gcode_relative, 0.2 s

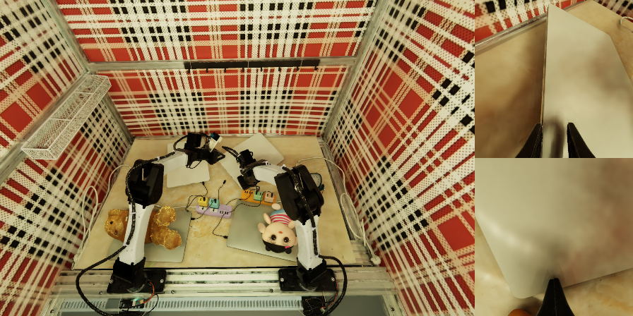R 417 -110 24, 37 7 -93, 43 -89 10, 0. L 556 24 70, 42 -72 -56, -77 -61 20, 25. Camera -130 -71 870, 64 1 -77, -1 -100 -2

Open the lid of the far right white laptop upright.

T1 G91 G1 X0.7 Y0.5 Z0.7 A0.4 B-0.4 C0.0 S0.0
T2 G91 G1 X-1.2 Y-0.9 Z4.1 A0.0 B0.0 C0.0 S22.7
